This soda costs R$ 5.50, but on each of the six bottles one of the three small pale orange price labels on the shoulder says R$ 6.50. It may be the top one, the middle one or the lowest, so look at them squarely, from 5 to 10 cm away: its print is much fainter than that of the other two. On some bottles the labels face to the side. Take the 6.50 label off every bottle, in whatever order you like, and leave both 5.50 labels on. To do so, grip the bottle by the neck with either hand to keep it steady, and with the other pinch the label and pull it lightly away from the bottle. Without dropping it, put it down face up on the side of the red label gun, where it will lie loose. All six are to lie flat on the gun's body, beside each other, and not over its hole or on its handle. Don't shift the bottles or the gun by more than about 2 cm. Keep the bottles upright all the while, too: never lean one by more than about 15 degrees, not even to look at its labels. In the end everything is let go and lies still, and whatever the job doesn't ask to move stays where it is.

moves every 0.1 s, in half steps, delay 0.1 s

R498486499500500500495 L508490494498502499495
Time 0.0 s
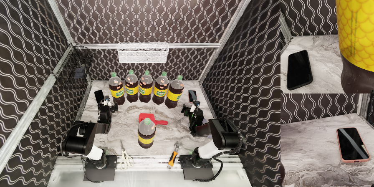C551 R599692376517527595598507480094 L437682379482521596598513515094

R498472499502500501495 L514480487496506499495
R488436497501494496492 L536450469497518495492
R479404494500488494492 L555426454498528491492
R448396485486468483492 L586412436504548480492
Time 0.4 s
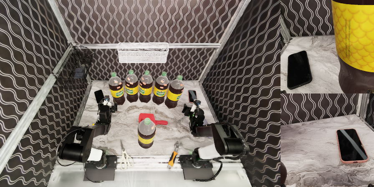C551 R599689375517527595598506480087 L438679378484522596598513513087

R422414475471450473492 L607418421503566474492
R402470463452434465492 L620432410503580470492
R396520455440428462492 L631444403502590471492
R390550441437418461492 L633450393500594477492
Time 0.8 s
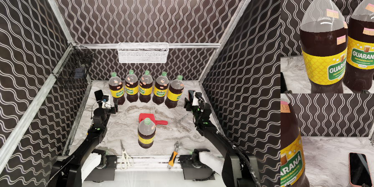C551 R589665374499527596600494502073 L452657365516508598599501484073

R385546429440410462492 L632450384501594482492
R383518409451400469492 L629444373500594487492
R379494394459394477492 L627434366501596490492
R382478369466390488492 L622424361502600492494
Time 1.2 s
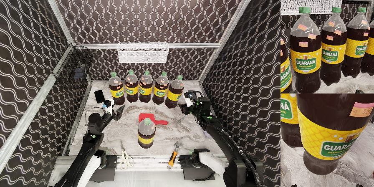C551 R574668366469553579588484545061 L470647348557500582582495443061

R384470349468388495492 L616414355504604493500
R395456334472392504492 L600430358504602495500
R403440326475396514492 L585440360505598497500
R418424324479406523492 L565458377507584498500
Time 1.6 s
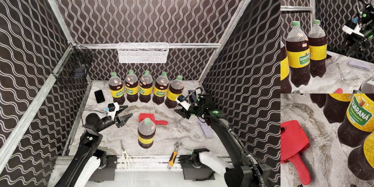C551 R560662352442562553559486580050 L485636331586496551551495414057

R427414324481412530492 L550464392509572498500
R438412336484426535492 L533470416511552497500
R446410349485436537493 L521470435514536496500
R457422371486448533500 L510472459512522495500
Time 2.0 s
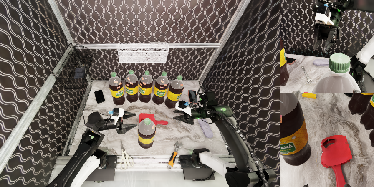C551 R549649331421557521521494597038 L494634316599495516515495401057

R462426389489458532500 L503476476509512496500
R468444416488470526500 L500480485505506497500
R473460436490480520500 L499482489503504497500
R481472457492488514500 L500482492
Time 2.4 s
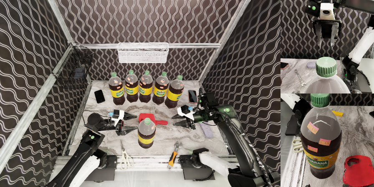C551 R543639316411546500499499600035 L496633312600494508507498400057

R489478472493494510500 L500484492505504497500
R494484484493496508500 L500486494
R496488486493496508500 L500488494
R496488486493496508500 L499490498
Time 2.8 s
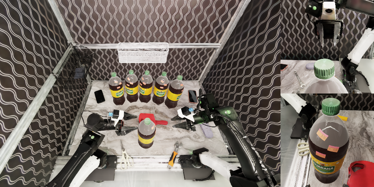C551 R542637313410544498497499600035 L496632311600493506506499400057

R496488486494496507500 L501494498
R497492489494498507500
R498494491495498503500
R498496491
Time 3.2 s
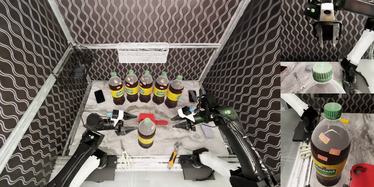C551 R541636312409542496496500600035 L496631311600492505505501400057

R500498494
R499500496
hold
hold
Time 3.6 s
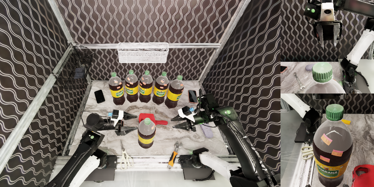C551 R541636311409541495495502600035 L496631311600492505505501400057

hold
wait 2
R499510496502502494500 L513504504
R497522489501504490500 L527504506
R494550477506512481500 L554508514
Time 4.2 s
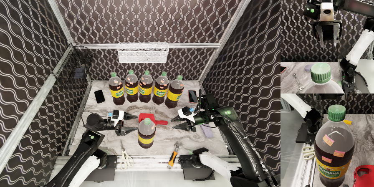C551 R540636310409541494494502600035 L497630310600492503503500400057

R492578477506522473500 L572512525498492501500
R490578491508538479500 L571510529500488500500
R487564515511554491500 L559504532504484499500
R485536537507566512500 L537492530507484496500
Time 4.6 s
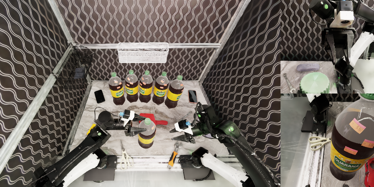C551 R539646298414550496495500600035 L508634310600496500500495400057

R480512553502572530500 L527486522508488494500
R478486562496570541500 L511482518510490493495
R476468562495562546500 L507484512510492495495
R476460562494550540500 L502486509508494494492
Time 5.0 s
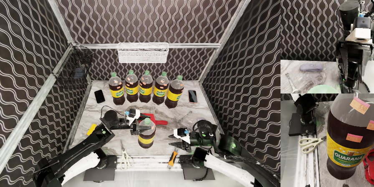C551 R538654296412546511513500599035 L513635312600496504503495400055

R477464556498540535500 L500488506507496496492
R482466547501530525500 L500490506506496495492
R487470536505522520500 L500492506506496495492
R493472529506516514500 L501492504505498497492
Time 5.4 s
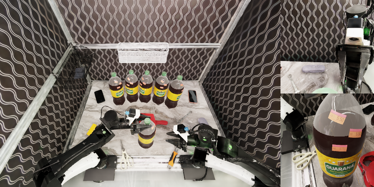C551 R535652300409536523527508596035 L513634313600495505505497400044

R495478526507514512500 L501496502502498499492
R495482524508512509500 L500500500502500501492
R496482522508512509500 L500500500500500500492
R497484518508508509500 L500500500500500500492
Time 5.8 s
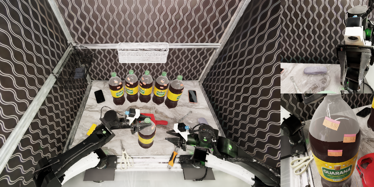C551 R535650302409533527531509595035 L513633313600494506506498400032

R497488512507506506500 L500500500500500500495
R498492508 L500500500500500500495
R501494504 L500500500500500500506
hold
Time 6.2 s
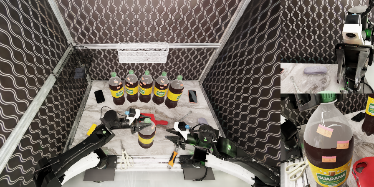C551 R534649304409529531534507594035 L513633313600494506506498400031

hold
hold
hold
hold
R501504498
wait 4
R489508503
R477512508498498499500
R454518516496500499500
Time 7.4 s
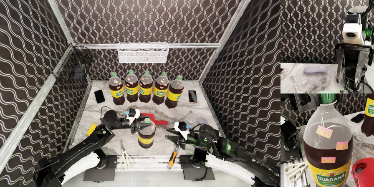C551 R534649304409529531534507594035 L513633313600494506506498400031

R434522525
R437516523
R447504524498502506500
R463486518502504509500
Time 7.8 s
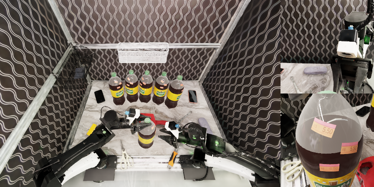C551 R526656307411535528533508594035 L513633313600494506506498400031

R469480514503504511500
R481482509502504509500
R488486507500502508500
R494490507498502506500
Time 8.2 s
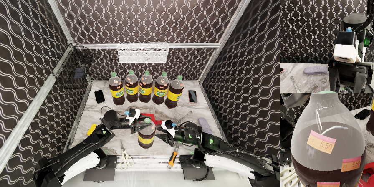C551 R522655308410532529533508594035 L513633313600494506506498400031

R494492505
R495496503
R495496503
R495498503
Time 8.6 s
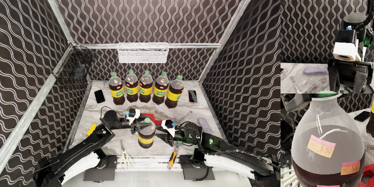C551 R521654308410531529533508594035 L513633313600494506506498400031

R498498501
hold
hold
R500498500502502501495
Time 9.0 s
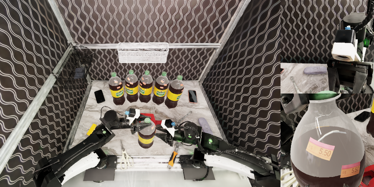C551 R521654309409530529533509594035 L513633313600494506506498400031

R500500500502500501495
R499500502502502501492
R500502500501500498492
R500502500501500498492
